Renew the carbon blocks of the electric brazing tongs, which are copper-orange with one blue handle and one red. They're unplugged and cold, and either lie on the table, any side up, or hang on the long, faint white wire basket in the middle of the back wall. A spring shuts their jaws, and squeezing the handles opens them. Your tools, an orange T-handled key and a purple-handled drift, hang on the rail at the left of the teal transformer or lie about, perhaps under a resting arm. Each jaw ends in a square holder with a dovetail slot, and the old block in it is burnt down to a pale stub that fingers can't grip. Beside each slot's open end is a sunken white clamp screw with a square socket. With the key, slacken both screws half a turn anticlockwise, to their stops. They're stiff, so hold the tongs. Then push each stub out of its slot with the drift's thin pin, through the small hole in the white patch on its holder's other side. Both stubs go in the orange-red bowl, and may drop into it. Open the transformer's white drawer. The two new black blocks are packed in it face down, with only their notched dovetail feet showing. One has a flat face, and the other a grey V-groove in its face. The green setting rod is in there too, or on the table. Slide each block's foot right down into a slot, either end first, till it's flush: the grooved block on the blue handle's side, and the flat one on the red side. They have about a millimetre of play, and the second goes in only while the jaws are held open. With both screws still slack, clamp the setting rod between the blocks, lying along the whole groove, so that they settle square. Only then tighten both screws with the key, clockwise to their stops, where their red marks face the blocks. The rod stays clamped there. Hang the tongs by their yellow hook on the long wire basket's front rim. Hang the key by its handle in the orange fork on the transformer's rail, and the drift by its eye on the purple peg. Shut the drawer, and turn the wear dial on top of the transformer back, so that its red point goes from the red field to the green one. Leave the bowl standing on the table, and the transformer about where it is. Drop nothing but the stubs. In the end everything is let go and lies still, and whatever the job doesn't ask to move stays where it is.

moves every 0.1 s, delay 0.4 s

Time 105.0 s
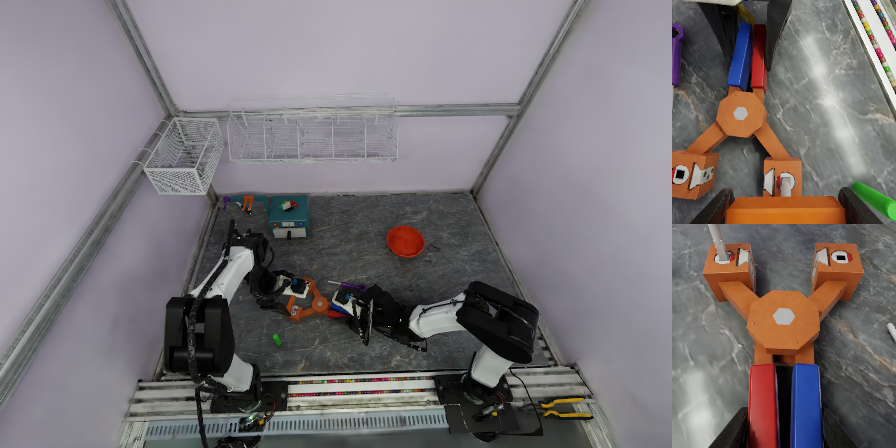C551 R501712329424557532538500592041 L468691329555581482473498404065

R499500495500507500490 L500499499500473500490
R499500495501506500490 L499499499498470499490
R499500494501506501490 L499499500497468499490
R499500493501506501490 L498499499497468499490
R498500493500507501490 L498499500497468499490
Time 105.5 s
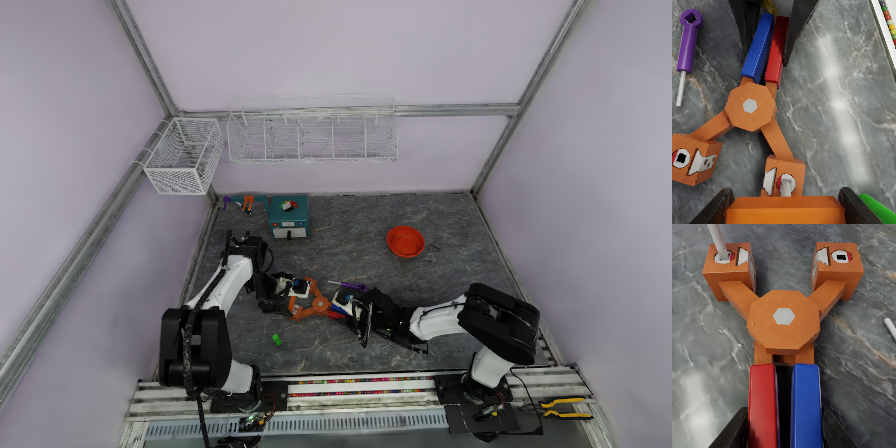C551 R501712328426557535542499591041 L468693329556582493487501401065

R498500494500507501490 L497499501497468500490
R498500495500507501490 L497499502498467500490
R498500495500507501490 L497500502498467500490
R498500495500507501490 L497500502498466500490
R498500495500508501490 L496500503499467500490
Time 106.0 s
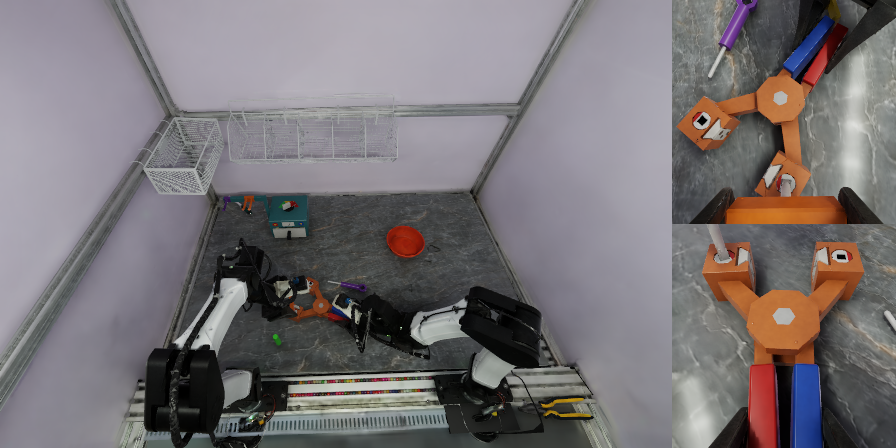C551 R502712326428557539546499589041 L468693329555582513521501402065

R498500495500508501490 L496500503499467500490
R498500496500508501490 L495500502499466499490
R498500496500508501490 L495500503499466499490
R498500496500508501490 L495500503499466499490
R498500496500509502490 L494501503499466499490
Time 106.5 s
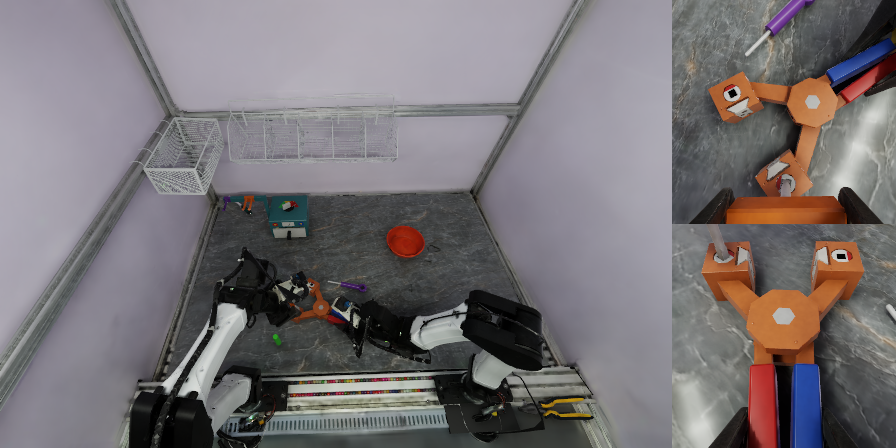C551 R501712324430558542550499586041 L468693329546583531554502416065

R497500496500508502490 L494501503500466499490
R497500495500508502490 L493501502501465498490
R497500495500508502490 L493500502501465498490
R496500495500508502490 L492500502501465498490
R496500496500508502490 L492500502501466499490
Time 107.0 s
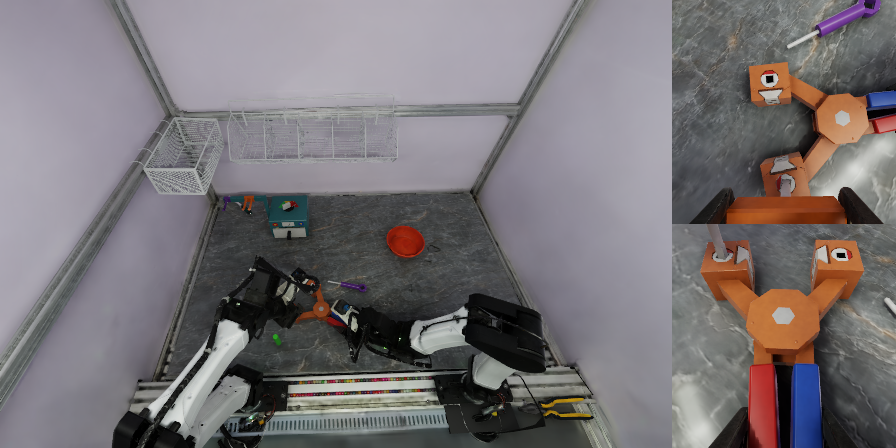C551 R501712322432558546555498583041 L468693329530584545579504439065

R496500496500508502490 L491500502502466499490
R495500496500508502490 L491499502502466499490
R495500495500508502490 L491499501502466499490
R494500495500507502490 L490500501501466500490
R494500495500507502490 L490500500502466500490
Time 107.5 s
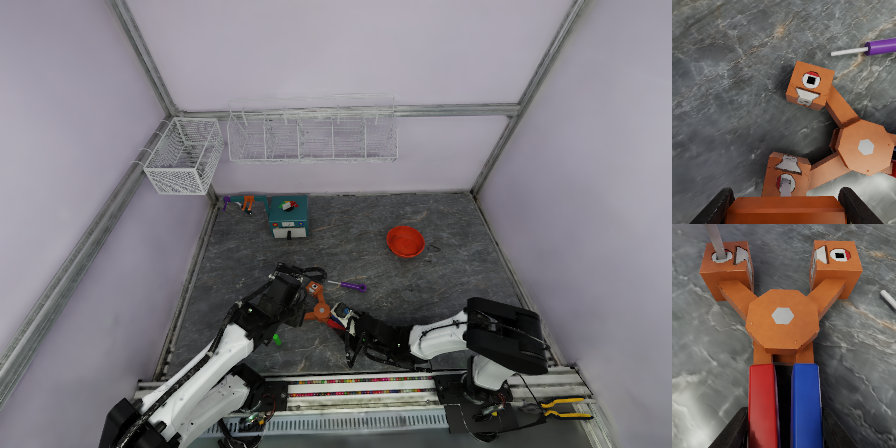C551 R501712320435558550560498580041 L468693329511583554596505471065

R493500495500506502490 L489499499502467501490
R492500495500506502490 L489499498502467501490
R492500495500506502490 L489499497502468501490
R491500494500506503490 L489499497502468501490
R491500494500506503490 L489499496503469501490
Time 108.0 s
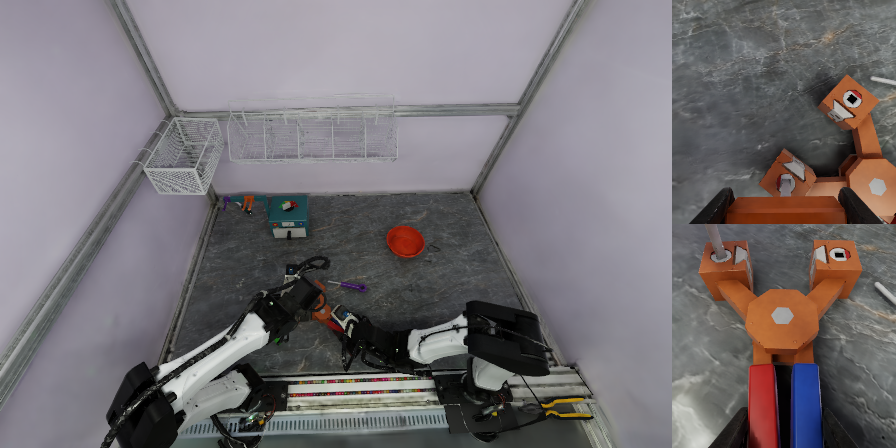C551 R501712318439558554565498576041 L468693329491583555600506508065

R490500493500505503490 L489499496502469502490
R490500494500503503490 L489499494501470503490
R490500494500501503490 L488499493501470503490
R490500495 L488499492500471504490
R490500494 L488499491500471504490
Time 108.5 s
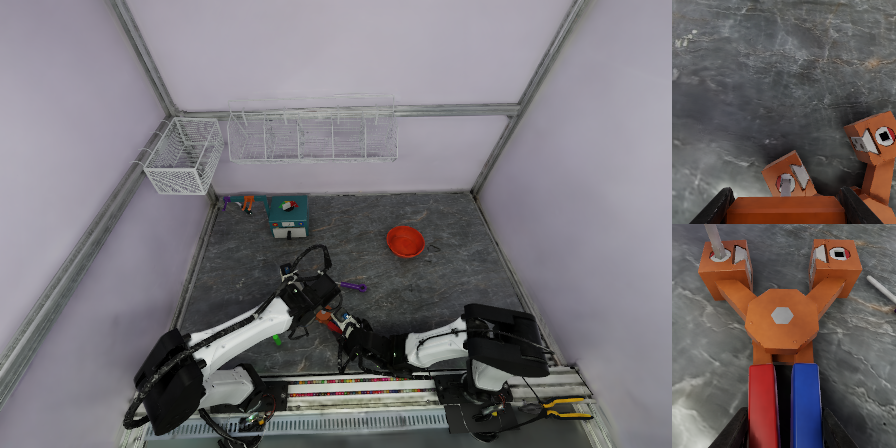C551 R501712317444558559571497571041 L468693330471582549590505544065

R490500494 L488499490500471504490
R490500494 L488499490499471504490
R490500494 L487499490499471504490
R490500494 L488499490498470504490
R489500494 L489499489498478503490
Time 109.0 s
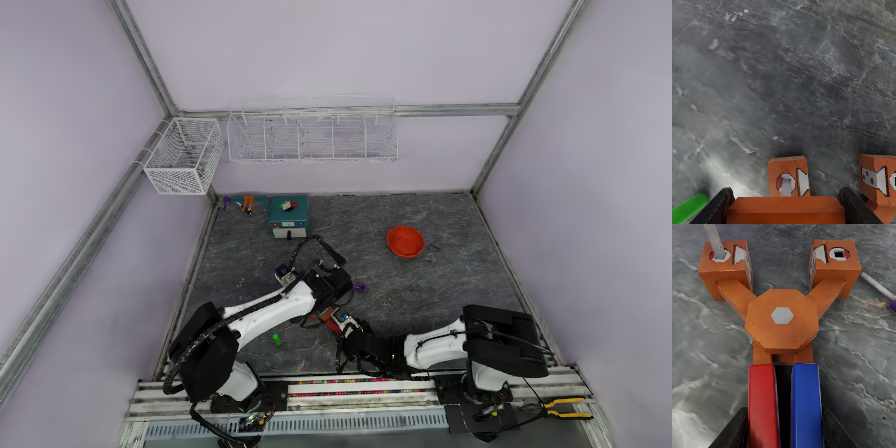C551 R501712317445558561573498568041 L469693331455581537568504573065

R489500494 L489499489498485503490
R490500494 L488499490499490502490
R489500494 L488498490498492502490
R489500494 L488499491498493503490
R489500494 L488499491498493503490
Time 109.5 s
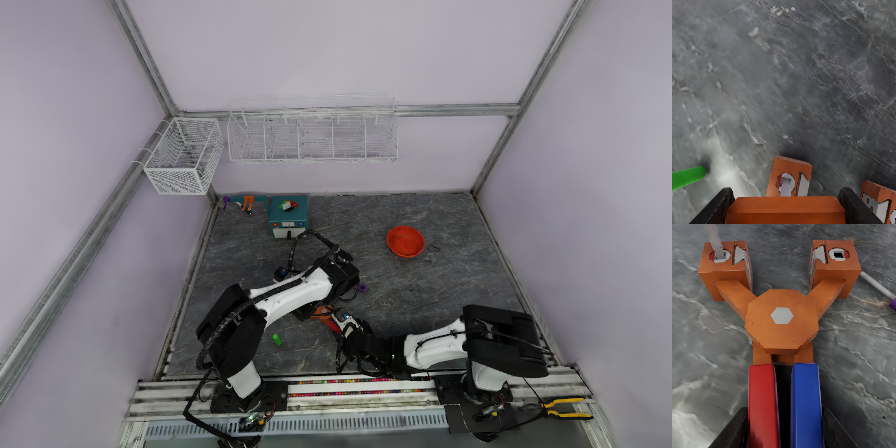C551 R501712317446558561573498568041 L469693331445580524545504589065

R489500494 L489498491497494503490
R489500494 L489498491497495503490
R489500494 L490499491497495503490
R489500494 L490499492498496504490
R490500494 L490498492498497504490
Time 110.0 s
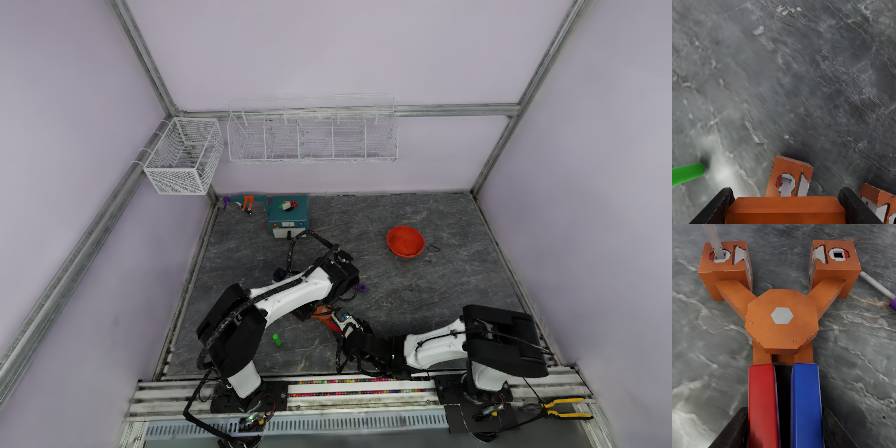C551 R501712317446558561574498568041 L469693330445580523542503590065

R490500494 L491499493498497504490
R490500494 L491499493498498504490
R490500495 L492499494498498504490
R490500495 L492499494498498504490
R490500495 L492499494498498503490
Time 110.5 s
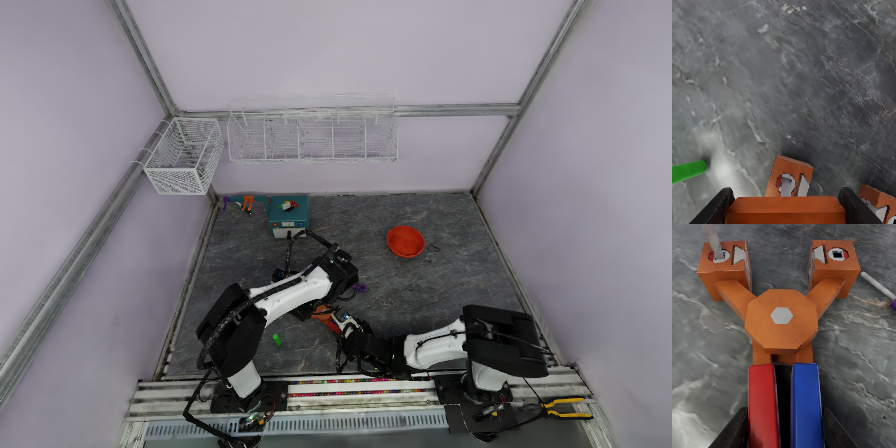C551 R501712317445558560573498568041 L468693330445581521540503592065

R490500495 L493499494498499503490
R490500495 L493499494498499503490
R490500495 L493499494498499503490
R490500495 L493499494498499503490
R490500495 L493499494498499503490
R490500495 L493499494498499503490
R490500495 L493499494498499503490
R490500495 L494499495497499503490
R490500495 L494499495497500503490
R490500495 L494499495497500503490
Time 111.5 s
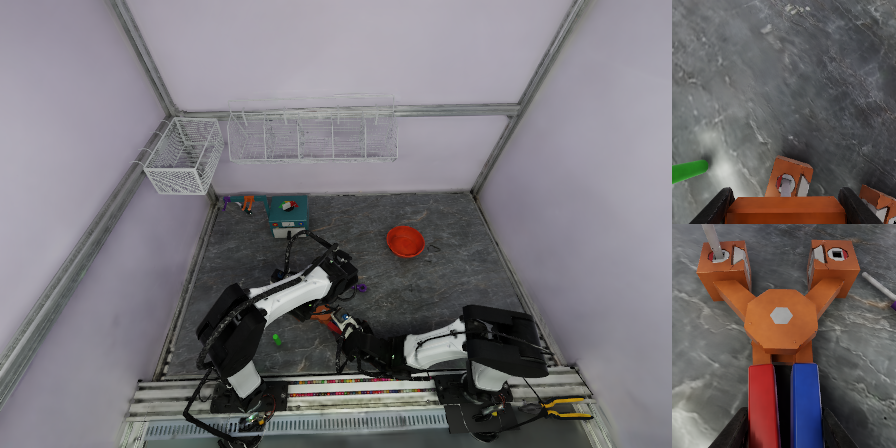C551 R501712317445558560573498568041 L468693330445581521539503592065

R490500495 L494499495497500503490
R490500495 L494499495497500503490
R490500495 L494499495497500503490
R490500495 L494499495497500503490
R490500495 L494499495497500503490
R490500495 L495499495497500503490
R491500495 L495499495497500503490
R492500500500495502490 L497499497498500502490
R494500505500492502490 L499499499500500500490
R496500510500488502490 L499499500
R498500513500486502490
R499500516501485502490 L502499502
R501500517501486502490 L504499503500503499490
R503500518501487502490 L505499504501504499490
R504500519501488502490 L505499505501504499490
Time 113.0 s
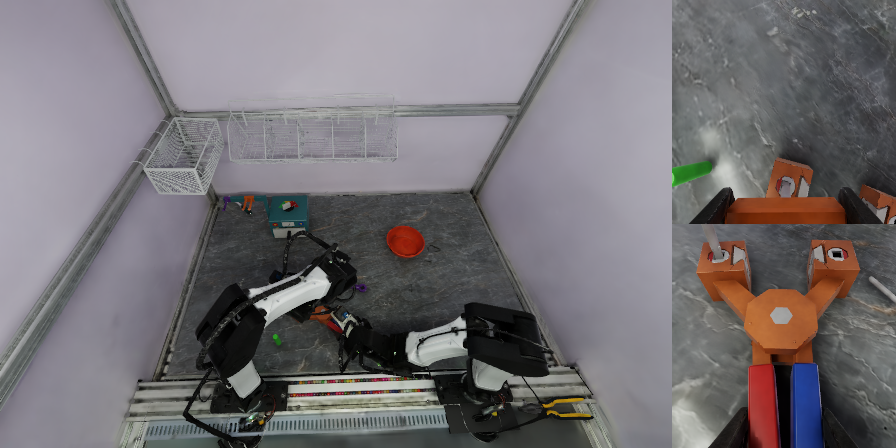C551 R501712318441558556568498573041 L467693329444580519536503593065

R505499520501488501490 L505499506502504499490
R505499519501490501490 L505498507502504499490
R504499516501493501490 L504497507502504500490
R502499511501497501490 L503497507502504500490
R500500509 L502497507502504501490
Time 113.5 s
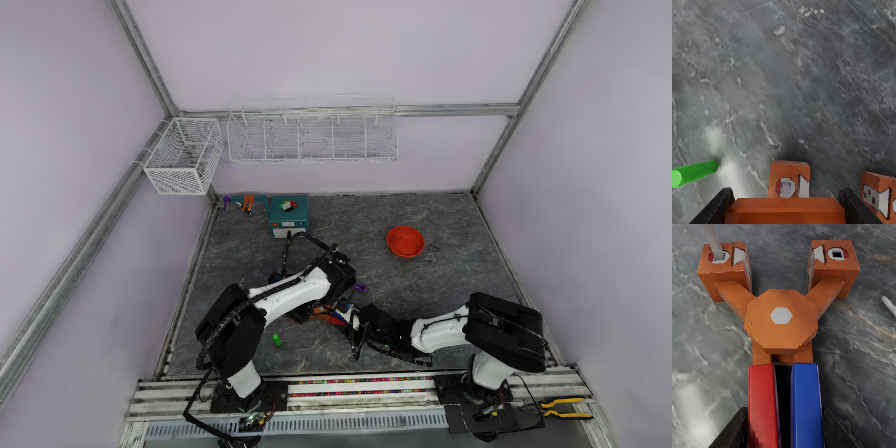C551 R502712324431558543553499585041 L466693328443581517535504593065

R499500507 L501497507502504501490
R499499507 L501496507502504501490
R499500507 L501493506502504501490
R499499507 L500490506502504501490
R499499507 L500490506502504501490
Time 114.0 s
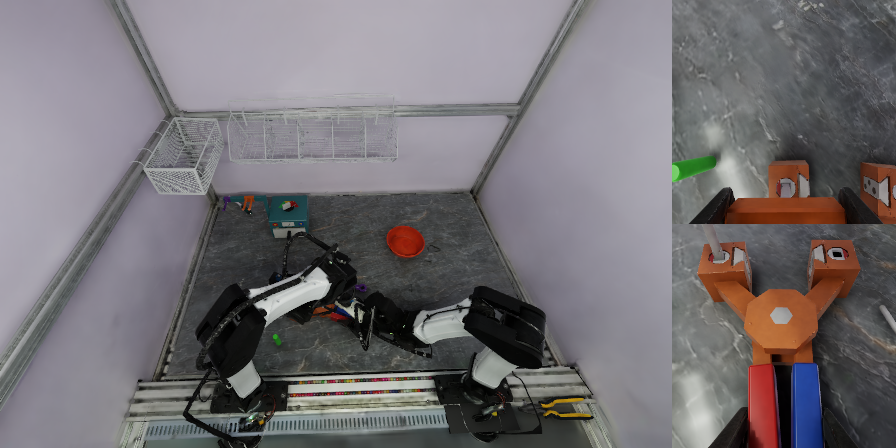C551 R504712326427558537545500589041 L467694328445581517535504593065

R499499507 L500488506502504501490
R499500507 L500485506502504501490
R499500506 L500482506501504501490
R499499506 L499483506501504501490
R498499505 L499486505501503501490
R498500505 L499489504501503501490
R498499505 L499490504501503501490
R498499505 L499490504501503501490
R498499505 L499490504501503501490
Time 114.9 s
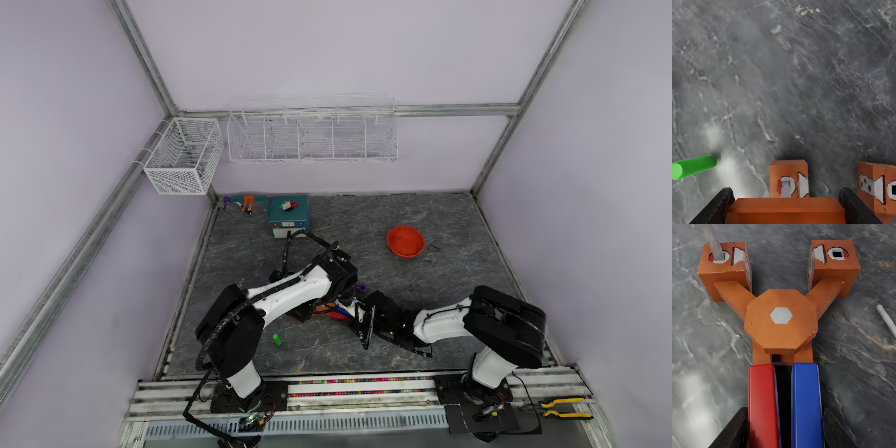C551 R504712327427558537545500589041 L468692328444581518536504593065

R498499505 L499491504501503501490
R498499505 L499494503501503500490
R498499505 L503499503501503498490
R498500505 L510503503500503495490
R498500504 L511506503500502495490
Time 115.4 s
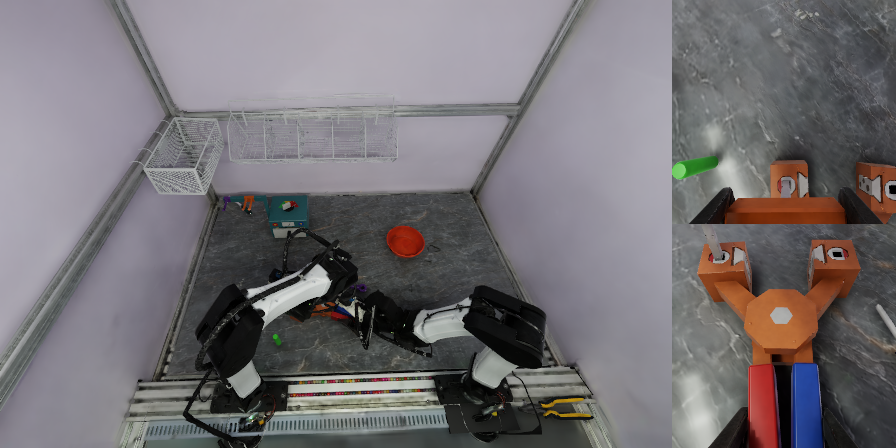C551 R504712327427558537545500589041 L467690328443580518536504593065

R498499505 L510506503500501495490
R498499505 L509506502501500495490
R498499505 L508505501500500496490
R498499505 L505504499499499497490
R498500504 L503503498
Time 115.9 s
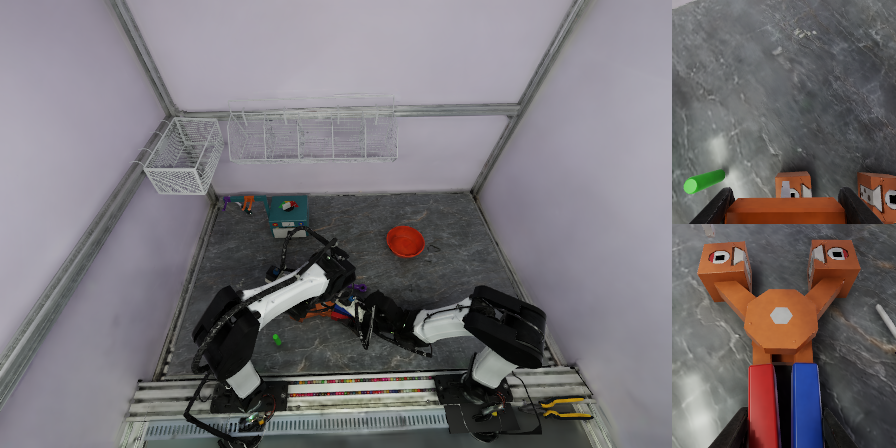C551 R504712327427558537545500589041 L465687329441578520538505592065

R498499505 L501502498
R498500505
R498500505
R498499504
R498499505
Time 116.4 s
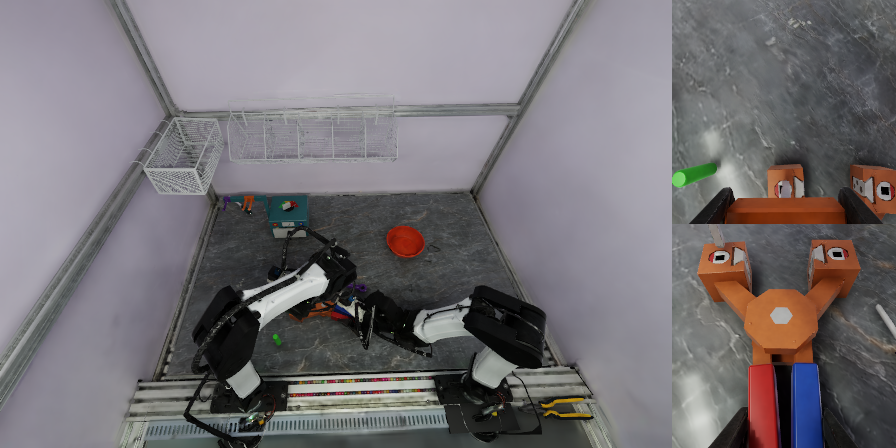C551 R504712327427558537545500589041 L467689330444580520538503592065

R498500504 L495489506500503501490
R498500504 L491479512500507501490
R498498505 L483475523500513501490
R498497505 L474475531500518502490
R498496504 L475479530501519503490
R498487505 L477481535502522504490
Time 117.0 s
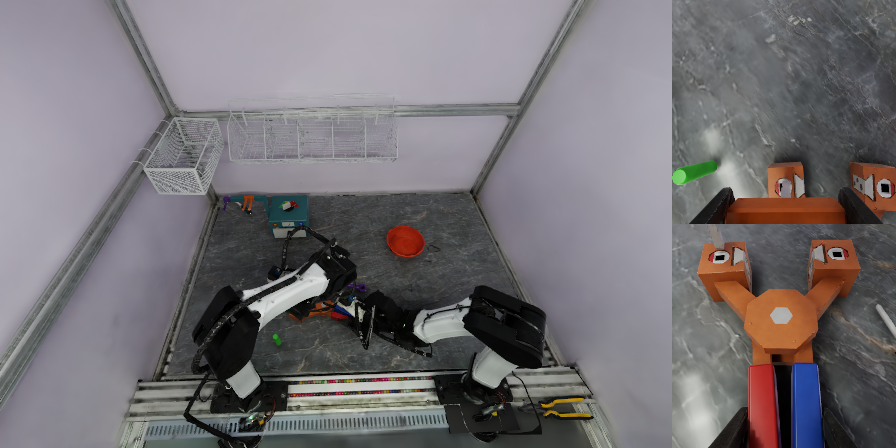C551 R504712327427558537545500589041 L467688330445581520539503592065

R498477505 L478484538502524505490
R497472504 L478486537502522504490
R494463507502503505490 L477485538503524504490
R489454509502504509490 L478484540503525504490
R485449511503504513490 L481486537503524504490
